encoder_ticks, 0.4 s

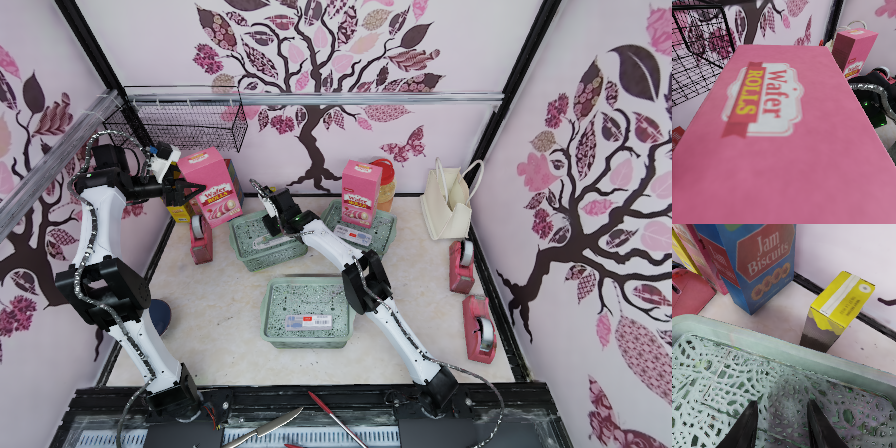R joints 41 154 143 -27 -1 -1, 533 150 119, 60 53 -60, 66 -75 0, 35. L joints 18 115 121 -60 64 50, 479 313 339, 55 -76 -35, -81 -59 0, 61. Camera -128 -59 891, 64 -1 -77, -1 -100 0
2510,3796,3681,1739,2034,2035,35,2257,3357,3429,1369,2780,2614,61

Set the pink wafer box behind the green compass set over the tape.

2499,3642,3546,1685,2036,2057,36,2234,3374,3452,1370,2773,2597,21
